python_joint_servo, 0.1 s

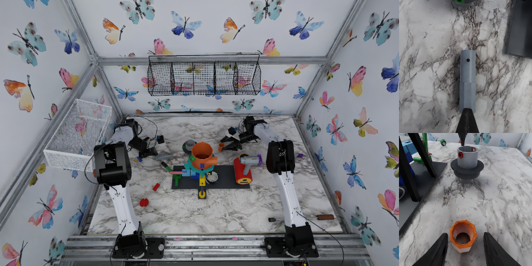R joints 9 158 135 -65 -66 -90, 488 -77 39, -12 91 -40, 99 14 3, 50. L joints 10 125 96 -59 31 88, 422 293 51, 10 -49 -87, -98 -19 0, 0. Camera -114 60 881, 63 0 -77, -1 -100 0
right.servo_j([0.154, 2.756, 2.361, -1.137, -1.148, -1.565])
right.gripper.move(0.050)
left.servo_j([0.168, 2.175, 1.667, -1.038, 0.533, 1.528])
left.gripper.move(0.000)

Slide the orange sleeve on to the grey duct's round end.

right.servo_j([0.170, 2.759, 2.335, -1.089, -1.133, -1.528])
left.servo_j([0.168, 2.180, 1.668, -1.039, 0.533, 1.529])
